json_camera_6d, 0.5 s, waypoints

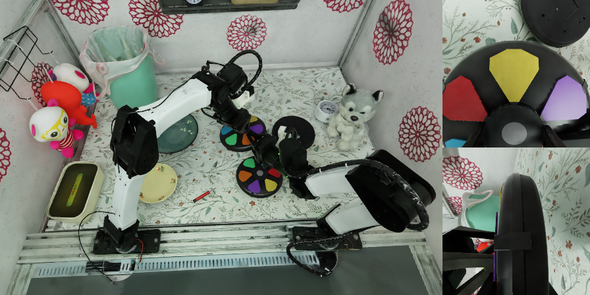R 100 -25 860, -59 -50 63, 23 64 73, 33. L 62 -68 870, 42 42 80, 73 38 -58, 52. Camera 832, -2 -55 -84
{"right": {"position": [0.100, -0.025, 0.860], "rotation": [0.772, -0.580, 0.261, 0.234, 0.640, 0.732], "gripper": 0.033}, "left": {"position": [0.062, -0.068, 0.870], "rotation": [0.544, -0.827, 0.145, 0.725, 0.376, -0.577], "gripper": 0.052}}

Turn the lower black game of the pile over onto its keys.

{"right": {"position": [0.102, -0.020, 0.865], "rotation": [0.772, -0.578, 0.263, 0.254, 0.660, 0.707], "gripper": 0.000}, "left": {"position": [0.062, -0.068, 0.870], "rotation": [0.551, -0.823, 0.135, 0.720, 0.387, -0.577], "gripper": 0.064}}
